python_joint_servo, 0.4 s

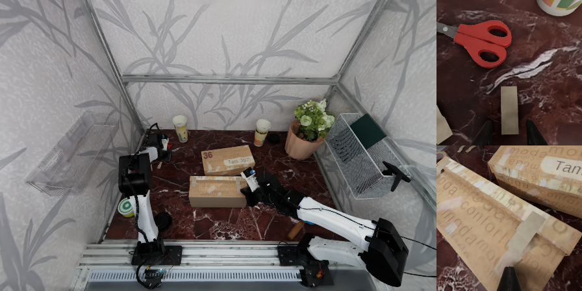R joints 45 65 38 -14 -3 12, 229 -59 140, 49 57 -66, 63 -76 -19, 0. L joints 9 122 81 -16 8 11, 513 360 23, 55 -5 -83, -8 -100 1, 33. Camera -139 61 879, 65 -1 -76, 0 -100 1
right.servo_j([0.785, 1.140, 0.659, -0.242, -0.054, 0.212])
right.gripper.move(0.000)
left.servo_j([0.149, 2.136, 1.419, -0.282, 0.135, 0.189])
left.gripper.move(0.033)

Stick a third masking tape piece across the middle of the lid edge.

right.servo_j([0.783, 1.145, 0.657, -0.262, -0.055, 0.210])
left.servo_j([0.142, 2.152, 1.386, -0.221, 0.111, 0.165])
left.gripper.move(0.034)
